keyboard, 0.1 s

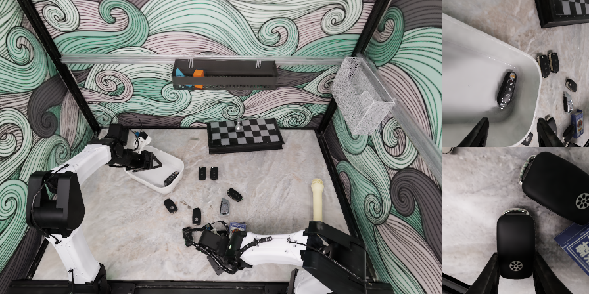R 3 868 245, -17 96 24, 81 0 59, 33. L -258 767 553, 56 78 29, 83 -51 -22, 51. Camera 887, 0 76 65, 100 0 0

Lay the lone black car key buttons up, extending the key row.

R> d1 r9 x33 L> d13 r3 s11 k2 l6
